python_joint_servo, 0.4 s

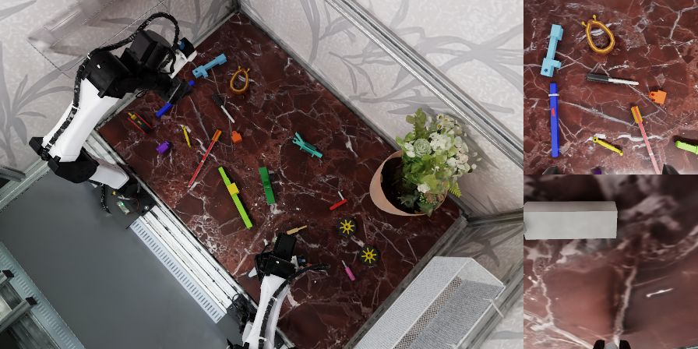R joints 27 77 41 -59 -12 56, 140 -196 41, -17 15 -97, -51 -86 -4, 7. L joints 1 87 110 -83 1 1, 330 306 325, 50 -1 -86, 0 -100 1, 60. Camera 179 -152 1166, 15 15 -98, 71 -70 0
right.servo_j([0.463, 1.345, 0.713, -1.028, -0.211, 0.985])
right.gripper.move(0.007)
left.servo_j([0.011, 1.518, 1.920, -1.440, 0.010, 0.009])
left.gripper.move(0.060)

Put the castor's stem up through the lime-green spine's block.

right.servo_j([0.417, 1.243, 0.754, -1.007, -0.057, 0.666])
right.gripper.move(0.000)
